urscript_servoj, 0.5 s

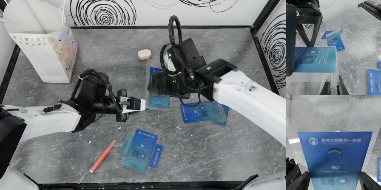R joints 32 93 71 -38 -9 32, 329 -69 150, 34 39 -86, 10 -92 -38, 79. L joints -33 100 41 28 46 47, 280 -12 114, 12 -92 -36, -93 2 -36, 10. Camera 3 1 721, 47 -1 -88, 0 -100 1
servoj([0.5541, 1.6265, 1.2360, -0.6620, -0.1595, 0.5598]) # right
rq_move(39) # right
servoj([-0.5761, 1.7424, 0.7122, 0.4809, 0.8003, 0.8135]) # left
rq_move(228) # left

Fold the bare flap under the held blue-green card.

servoj([0.5541, 1.6265, 1.2360, -0.6667, -0.1595, 0.5598]) # right
rq_move(76) # right
servoj([-0.5825, 1.7304, 0.7443, 0.4318, 0.8061, 0.8251]) # left
rq_move(255) # left
